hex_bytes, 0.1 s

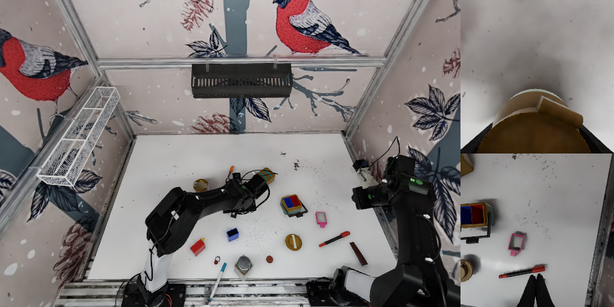R 422 692 375, -7 91 40, 99 0 17, 0. L 24 847 433, -7 91 40, 99 3 12, 78. Camera 883, -1 77 64, 100 1 0

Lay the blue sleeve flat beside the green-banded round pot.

800800800800800800FFF81D80380F7737FB94937A
